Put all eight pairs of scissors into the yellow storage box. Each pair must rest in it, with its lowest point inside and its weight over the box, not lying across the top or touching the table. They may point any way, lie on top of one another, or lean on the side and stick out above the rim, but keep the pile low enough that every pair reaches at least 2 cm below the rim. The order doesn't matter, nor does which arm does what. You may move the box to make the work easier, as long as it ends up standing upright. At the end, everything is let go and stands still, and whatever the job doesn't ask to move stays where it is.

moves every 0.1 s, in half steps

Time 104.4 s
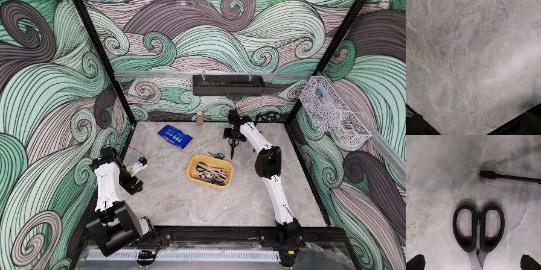C552 R552714410507593535598500481088 L419696325510599514579500439088

R511494508504506498500
R506496506
R503496505
hold
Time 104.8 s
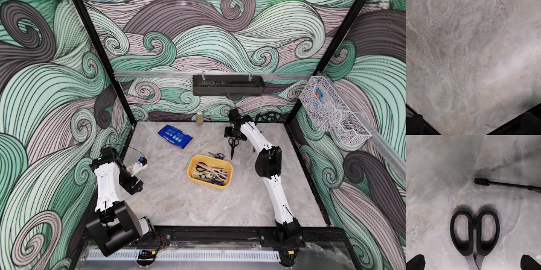C552 R553713411508593537598500478088 L419696325510599514579500439088

R498506496
R498506496
R498504496
hold
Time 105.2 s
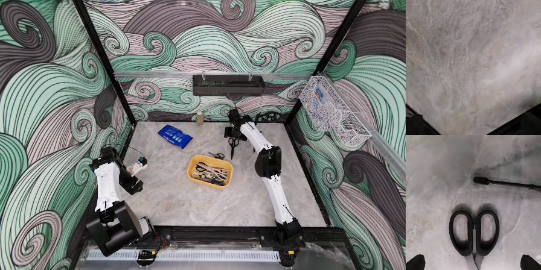C552 R553713411509593536598499478088 L419696325510599514579500439088

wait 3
R499512510503498501500
R499524519
R502538524
R504548525
